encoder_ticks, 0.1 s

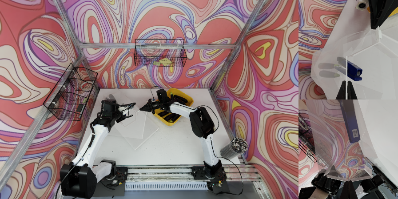R joints 34 127 95 1 -60 89, 380 123 163, -13 96 -26, -43 -29 -86, 2. L joints -7 64 52 -28 8 55, 338 243 209, 74 -22 -64, -65 -49 -58, 1. Camera -137 73 892, 64 -1 -77, -1 -100 0
2433,3498,3125,2064,1362,3064,2,1964,2781,2644,1733,2136,2677,1

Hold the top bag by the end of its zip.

2433,3498,3125,2064,1362,3064,0,1964,2781,2644,1733,2135,2677,1
